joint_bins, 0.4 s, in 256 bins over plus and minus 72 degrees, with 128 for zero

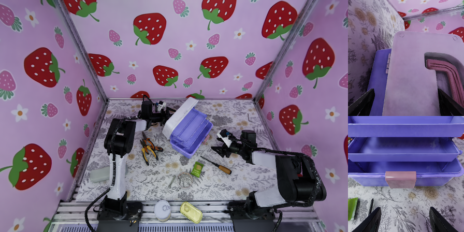R joints 1 85 27 14 -45 -33, 318 -184 87, 52 70 -49, 80 -59 0, 68. L joints -12 130 80 24 63 -58, 482 47 123, 20 -96 -20, -11 -22 97, 92. Camera -124 53 877, 63 0 -78, -1 -100 0

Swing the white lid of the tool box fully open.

128 128 128 129 128 128 188 128 128 127 129 128 127 255
